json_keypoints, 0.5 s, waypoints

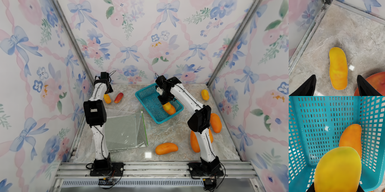R 415 -77 159, 19 -2 -98, 49 -86 12, 42. L 558 412 113, 43 32 -84, 48 -87 -9, 69. Camera -113 73 882, 63 0 -78, 0 -100 0
{"right": {"points": [392.0, -74.4, 276.8, 399.7, -50.6, 155.5, 429.9, -104.0, 162.7]}, "left": {"points": [506.4, 372.8, 213.6, 579.7, 372.9, 108.7, 537.0, 450.6, 116.8]}}

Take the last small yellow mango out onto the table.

{"right": {"points": [416.8, -270.6, 318.1, 429.1, -257.1, 196.1, 445.5, -311.3, 205.2]}, "left": {"points": [506.6, 372.8, 213.8, 579.9, 372.5, 108.7, 536.8, 451.1, 117.0]}}
